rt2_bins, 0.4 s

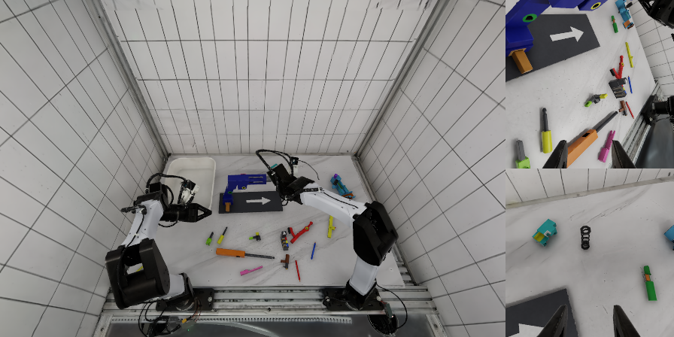R 419 -109 174, 74 -26 -63, -29 -95 5, 36. L 262 238 180, 27 -80 -53, -39 -59 70, 31. Camera -120 61 893, 65 0 -76, 0 -100 0

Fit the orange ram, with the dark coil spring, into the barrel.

0 159 118 147 132 127 114 156 123 126 118 139 114 104 169
